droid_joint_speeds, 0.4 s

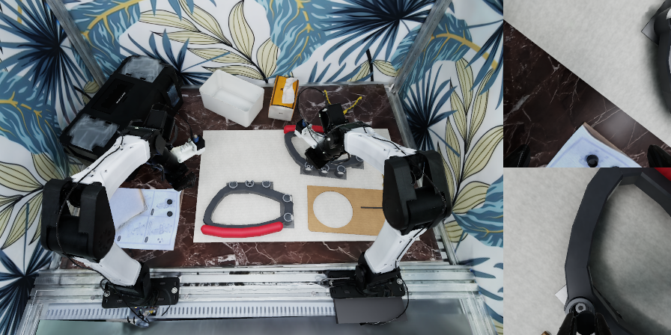R joints 12 101 66 -35 -10 -26, 375 -198 69, 28 24 -93, 64 -77 0, 16. L joints -13 94 67 -51 10 40, 321 203 97, 15 -22 -96, -81 -59 1, 92. Camera -114 6 887, 49 -1 -87, -4 -100 -1

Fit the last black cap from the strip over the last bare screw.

[0.01, 0.02, -0.02, 0.04, 0.01, 0.00, 0.90, 0.00, 0.00, 0.00, 0.00, 0.00, 0.00, 0.00]
